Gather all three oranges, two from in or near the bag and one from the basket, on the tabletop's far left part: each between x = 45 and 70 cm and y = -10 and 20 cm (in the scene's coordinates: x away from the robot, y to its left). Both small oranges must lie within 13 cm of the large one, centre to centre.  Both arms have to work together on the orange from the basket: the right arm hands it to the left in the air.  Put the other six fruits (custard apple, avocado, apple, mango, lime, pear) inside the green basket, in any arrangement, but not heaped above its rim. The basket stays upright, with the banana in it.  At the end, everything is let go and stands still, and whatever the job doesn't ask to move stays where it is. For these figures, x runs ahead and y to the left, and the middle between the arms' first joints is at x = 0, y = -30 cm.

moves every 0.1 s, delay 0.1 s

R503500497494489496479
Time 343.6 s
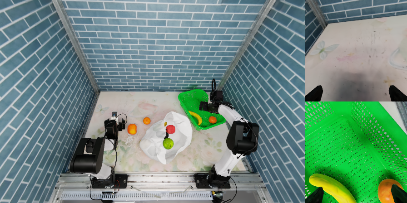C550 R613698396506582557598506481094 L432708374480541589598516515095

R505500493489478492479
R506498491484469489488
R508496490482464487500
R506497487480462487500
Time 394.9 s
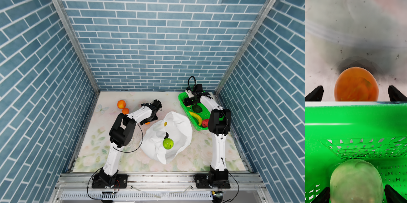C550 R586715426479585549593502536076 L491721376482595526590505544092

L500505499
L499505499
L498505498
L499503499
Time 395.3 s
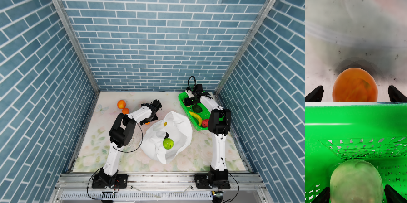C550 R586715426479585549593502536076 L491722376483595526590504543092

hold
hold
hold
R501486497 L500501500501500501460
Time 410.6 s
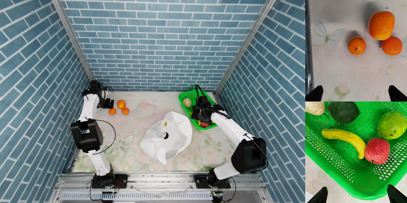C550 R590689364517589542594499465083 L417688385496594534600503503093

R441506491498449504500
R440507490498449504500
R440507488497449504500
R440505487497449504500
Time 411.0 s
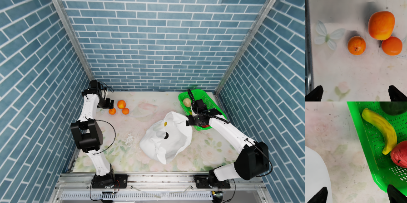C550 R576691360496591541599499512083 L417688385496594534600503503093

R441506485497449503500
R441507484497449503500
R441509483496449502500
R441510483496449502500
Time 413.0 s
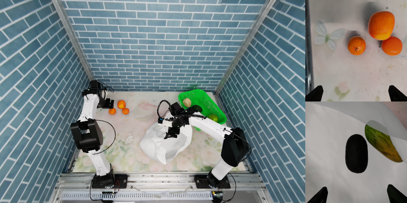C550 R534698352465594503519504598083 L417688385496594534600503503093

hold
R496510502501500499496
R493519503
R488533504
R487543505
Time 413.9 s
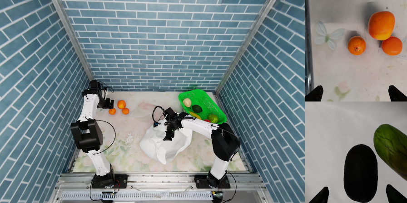C550 R527714352466594500515505599080 L417688385496594534600503503093

R497519506503504500500
R501512504503503499500
R504508502502503498500
R506508501501503498500
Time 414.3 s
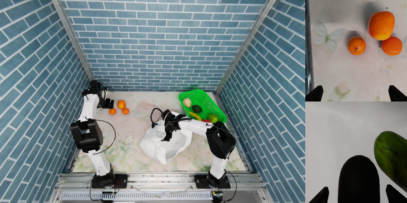C550 R525718354464593502516504599080 L417688385496594534600503503093

R507508499500503497500
R507508499500503497500
R506507499500502497500
R504504500
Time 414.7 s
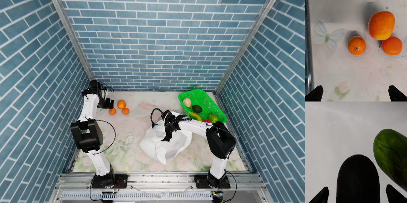C550 R525719354465594503517503598080 L417688385496594534600503503093

R502502500
hold
hold
hold
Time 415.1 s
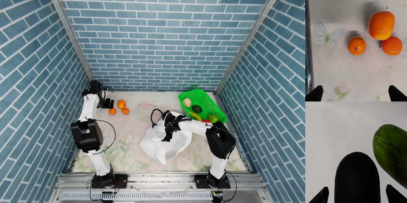C550 R526720354466594504518502598080 L417688385496594534600503503093

hold
R499501500500500500460
R499501500500500500460
R500500500500500500460
R500499500500500500460
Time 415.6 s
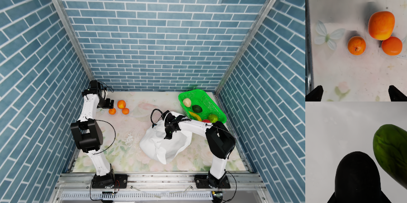C550 R526720354466594504518502598044 L417688385496594534600503503093

R500500500500500500460
R500500500500500500460
R502486500
R505472500
R510449500500504501490
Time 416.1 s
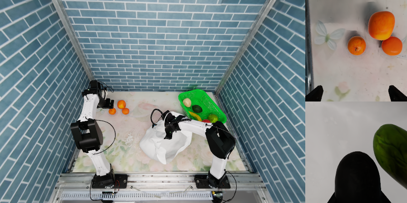C550 R526720354466594504518503598043 L417688385496594534600503503093

R513427502502508502490
R521410512505516504490
R529405518505522504490
R547424531503527503490
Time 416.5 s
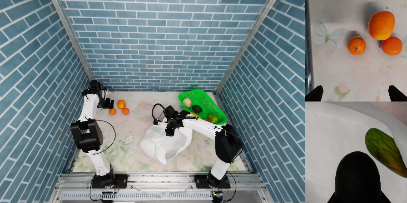C550 R529702354465593507525502597043 L417688385496594534600503503093

R559443539501528502490
R567468547501528501490
R567480552502528502490
R562490556503526502490
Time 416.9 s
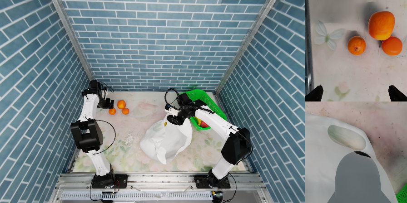C550 R547688367467592520553501585043 L417688385496594534600503503093

R558496560504526503490
R557501563505525503490
R557500565506526504490
R557497569508526504490
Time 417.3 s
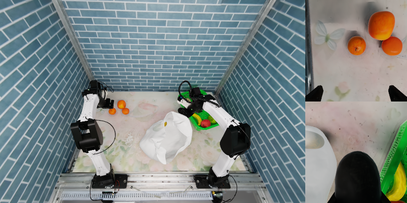C550 R568691382473592527574502567043 L417688385496594534600503503093

R557495571510526504490
R558496571510526503490
R559498570509527503490
R559504568509527503490
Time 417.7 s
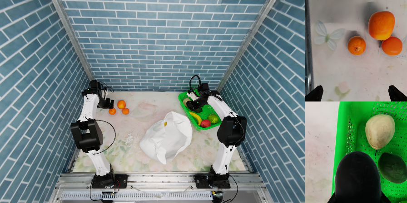C550 R584694399478591535588502548043 L417688385496594534600503503093

R559509566509528502490
R553520557508525502490
R547527551508522501490
R534529537507514501490
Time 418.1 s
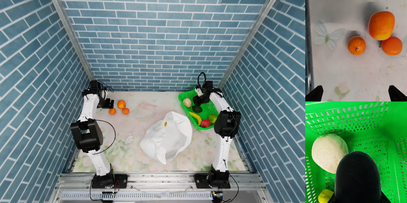C550 R602704418488589544598503520043 L417688385496594534600503503093

R526529528506509500490
R518532514502505500490
R512533507
R509517506
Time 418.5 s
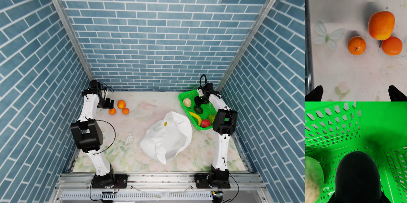C550 R608715424492588547599503512043 L417688385496594534600503503093

R509500509505502499490
R509493509505502499490
R509494507504501499490
R509493506504501499490
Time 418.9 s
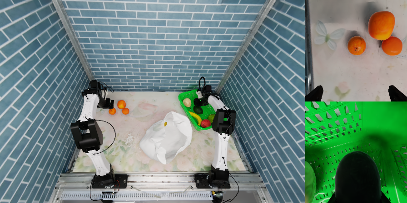C550 R608719425492588546599503512043 L417688385496594534600503503093

R509493506504501499490
R508494505503501499490
R506495503
R503496502
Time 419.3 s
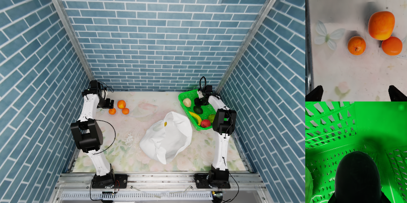C550 R610719426492587548599503511043 L417688385496594534600503503093

R501496502
R499496501
R499496501
R499496501
R499496501
R499496501
R499497501
R499496501
R500496501
R500497501
R500497501
R500497501
R500497501
R500497501
R500498501
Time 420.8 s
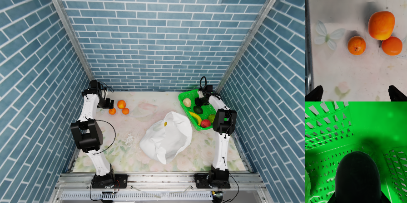C550 R610718426493587549599502510043 L417688385496594534600503503093

hold
hold
hold
hold
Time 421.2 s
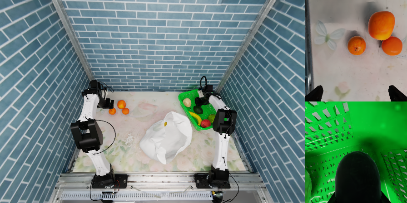C550 R610717426493587549599502510043 L417688385496594534600503503093

R500501499500500501520
R500500499500500501520
R500499499500500501518
hold
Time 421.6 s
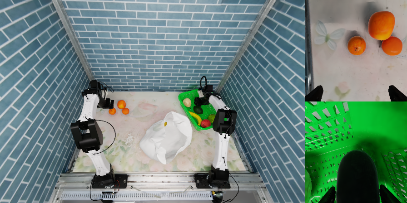C550 R610717426493587549599502510062 L417688385496594534600503503093

R500485496
R500471493
R496450487500496500500
R493430483501492500500
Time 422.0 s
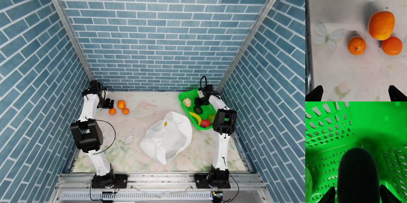C550 R610717425493588548599503510062 L417688385496594534600503503093

R478424473501479499500
R464430464500467498500
R448453454497458498512
R436473450495453497512
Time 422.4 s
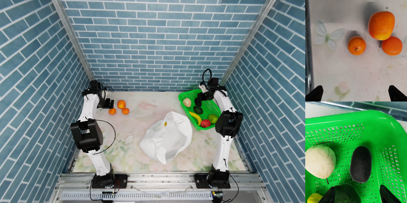C550 R608696422489586549597499523062 L417688385496594534600503503093

R424490449494450497507
R420502446493449497500
R423508446492450497500
R427509446493451497500
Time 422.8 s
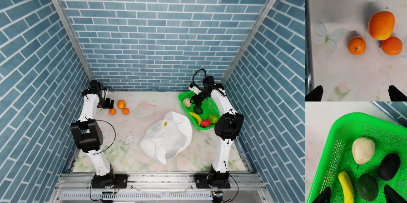C550 R589687412473588539577495564074 L417688385496594534600503503093

R429508447494451497500
R430507445494451498500
R431505444494452498500
R432505444493452498500
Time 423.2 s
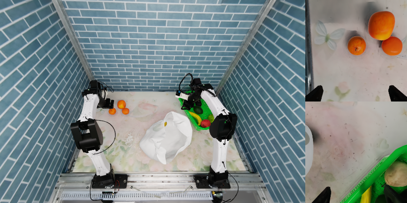C550 R562689400463591517532495595074 L417688385496594534600503503093

R433507447493452497500
R434515447492452497500
R441529447489455495500
R448536447487458494500
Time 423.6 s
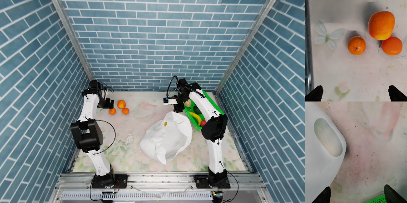C550 R537686389462592502484491598074 L417688385496594534600503503093

R462536456490465495500
R474535464492471496500
R490527473492482497500
R499523481492490497500
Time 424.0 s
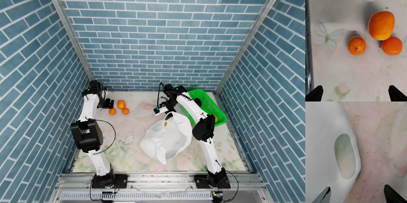C550 R522692380467594489450493587074 L417688385496594534600503503093

R503522485491495497500
R502521486491497497500
R502518487491498497500
R502518488491499497500
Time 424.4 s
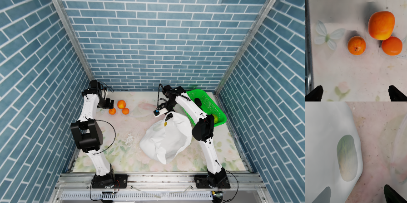C550 R521694379468594487445493584074 L417688385496594534600503503093

R501516488492499498500
R501513489493500498500
R501506492495500499500
R499500496
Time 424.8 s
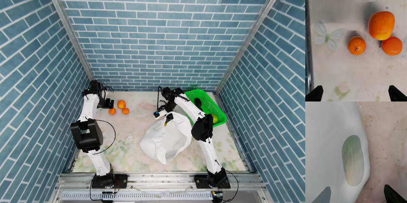C550 R522698376471594481445500583074 L417688385496594534600503503093

R499498498
R498497500
R498497501
R498497502
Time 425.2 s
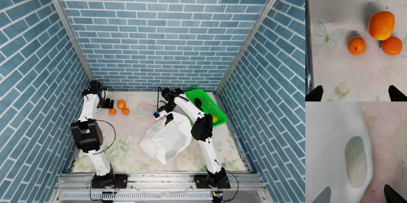C550 R522699375471593479445502583074 L417688385496594534600503503093

R499498502
R500499501
hold
hold
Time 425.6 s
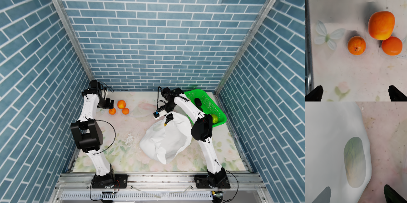C550 R522698375471593479445501583074 L417688385496594534600503503093

R499514499
R499528498499501499500
R495543496
R489543498
R485535501505501502500
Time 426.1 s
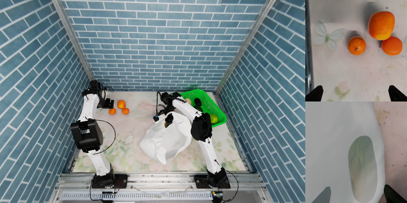C550 R522709373474593474445508583074 L417688385496594534600503503093

R483524504507501504500
R486508509508502504500
R493502508506502503500
R497496508505502502500
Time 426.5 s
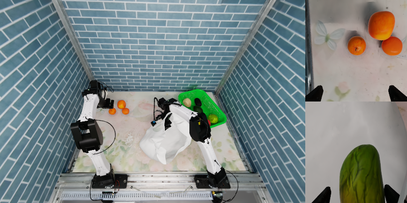C550 R518721371474593474444507583074 L417688385496594534600503503093

R499494506504502502500
R500494504503502501500
R501494503
R501493502
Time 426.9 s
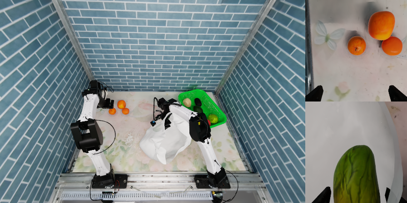C550 R518722372472593476445505583074 L417688385496594534600503503093

R501492502
R501492503
R500494503
R501498502
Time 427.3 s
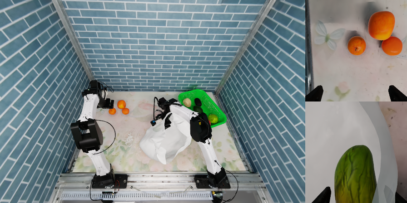C550 R518720372471593478446503584074 L417688385496594534600503503093

hold
hold
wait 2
R500501500500500499460
R500501500500500500460
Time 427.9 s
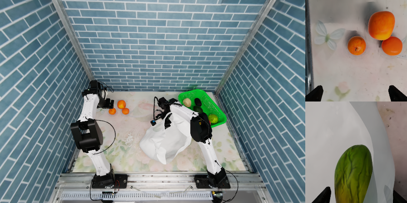C550 R518719372471593478446503584065 L417688385496594534600503503094

R500500500500500500460
R500500500500500500460
R500500500500500500460
R499501499500500500460
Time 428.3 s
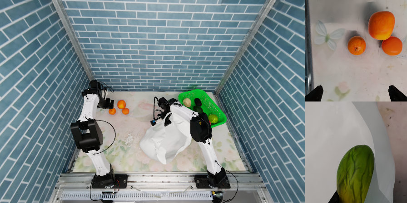C550 R518719372472593478446503584041 L417688385496594534600503503094

R502486501
R505471503
R508451505500507500490
R511437505499515500490
R523434505498528499490
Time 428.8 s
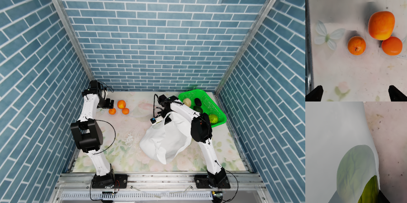C550 R518711374470594481448501585041 L417688385496594534600503503094

R532434507497539499490
R544445510497546499490
R551456515497549499490
R559475517496550499490
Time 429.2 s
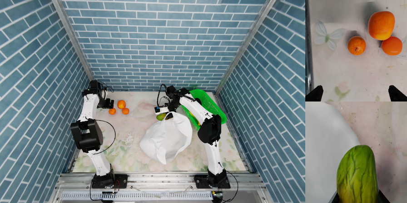C550 R526693377465593492475499597041 L417688385496594534600503503094

R561488521496550499490
R561499523497550500490
R559502527500549501490
R559503529501549501490
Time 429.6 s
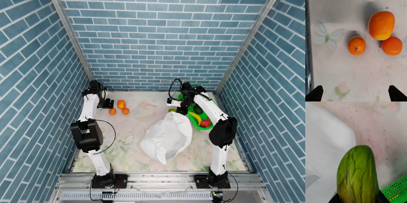C550 R552686381467594506531505595041 L417688385496594534600503503094

R559502531503549501490
R559503532504549501490
R560504531504549500490
R561504531504549500490
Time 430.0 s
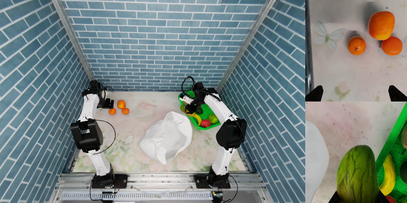C550 R574688385475595519573505568041 L417688385496594534600503503094

R562503532504549500490
R563508531504550500490
R563513530503550500490
R562522531503550499490
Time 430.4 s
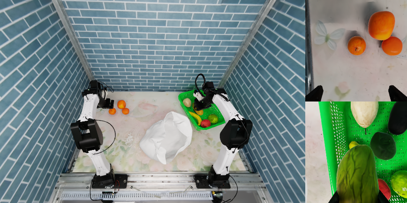C550 R594688389488595530597504525041 L417688385496594534600503503094

R560531533503550499490
R554541532503546499490
R549547531505542499490
R536549526505529498490
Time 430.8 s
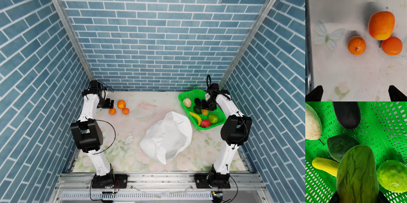C550 R608696392502596529599503483041 L417688385496594534600503503094

R526550522505517498490
R514547515504508498490
R508542513504504498490
R506529513504502498490
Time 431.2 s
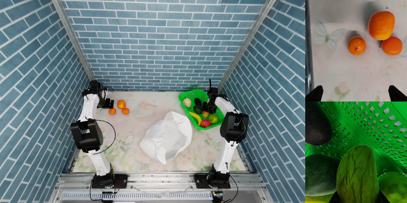C550 R616710394509595529592503461041 L417688385496594534600503503094

R506518513504502498490
R505513512503501499490
R505513508
R505513507
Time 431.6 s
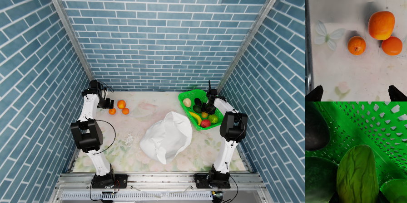C550 R616713396510595531592503460041 L417688385496594534600503503094

R505513506
R504512505
R502508503
R500504501
